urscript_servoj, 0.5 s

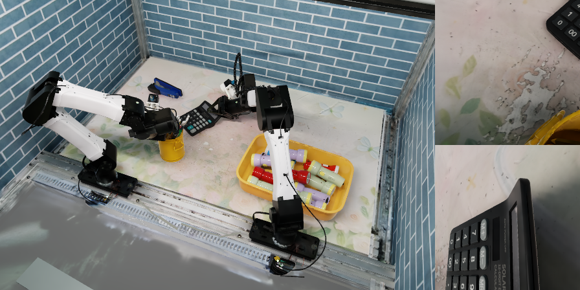R joints 30 141 101 -11 -49 14, 427 93 44, -2 86 -51, 56 -41 -72, 41. L joints -59 60 33 -49 -46 -68, 195 215 112, 70 24 -68, 27 -96 -5, 55. Camera -590 -328 992, 65 26 -72, 37 -93 0
servoj([0.5256, 2.4541, 1.7695, -0.1946, -0.8544, 0.2383]) # right
rq_move(143) # right
servoj([-1.0252, 1.0523, 0.5702, -0.8586, -0.8052, -1.1872]) # left
rq_move(104) # left

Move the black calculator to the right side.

servoj([0.5294, 2.4572, 1.7571, -0.1783, -0.8393, 0.2484]) # right
rq_move(146) # right
servoj([-1.0233, 1.0490, 0.5780, -0.8177, -0.7667, -1.1811]) # left
rq_move(146) # left
